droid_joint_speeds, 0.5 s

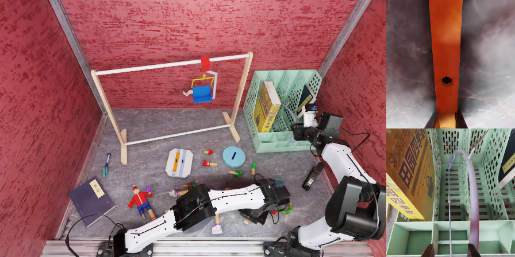R joints -17 89 66 -12 -18 -12, 450 -394 214, 83 5 -56, 6 -100 0, 30. L joints -75 147 130 -73 0 -44, 129 -172 14, 0 0 -100, -51 -86 0, 16. Camera -119 73 890, 63 -1 -77, 0 -100 2

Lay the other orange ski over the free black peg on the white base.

[0.00, 0.00, 0.00, 0.00, 0.00, 0.00, 0.67, 0.00, 0.01, 0.02, -0.01, 0.01, 0.00, 1.00]
